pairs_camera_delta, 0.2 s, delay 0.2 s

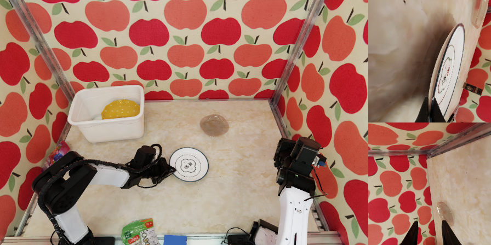R 361 79 763, 21 -36 91, -10 92 39, 32. L -49 208 909, 72 13 69, 55 -70 -44, 6. Camera 858, -1 -64 -76

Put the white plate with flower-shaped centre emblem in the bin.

R: position x=+0 y=+0 z=+0 rotation rx=-0.1 ry=+0.0 rz=+0.0 grip=+1 | L: position x=-6 y=-29 z=-41 rotation rx=+0.2 ry=+2.2 rz=-1.9 grip=-6
